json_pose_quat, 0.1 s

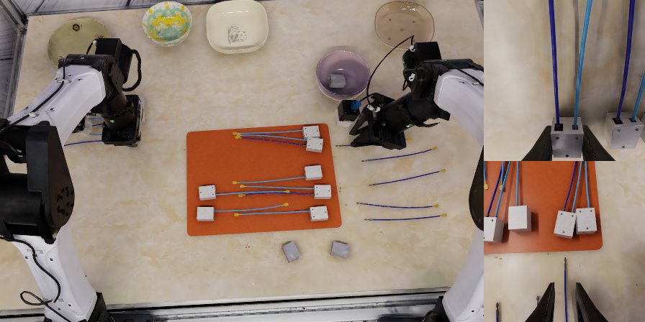R 380 -190 42, -3 56 -83, 100 3 -1, 23. L 392 281 22, 0 0 -100, 100 3 0, 24. Camera 6 12 853, 37 4 -93, 1 -100 -4
{"right": {"position": [0.380, -0.190, 0.042], "rotation": [0.216, -0.665, -0.686, -0.202], "gripper": 0.023}, "left": {"position": [0.392, 0.281, 0.022], "rotation": [0.000, 0.696, 0.718, -0.003], "gripper": 0.024}}

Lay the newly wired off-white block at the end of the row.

{"right": {"gripper": 0.024}, "left": {"position": [0.400, 0.281, 0.018], "rotation": [-0.001, 0.697, 0.717, -0.004], "gripper": 0.000}}
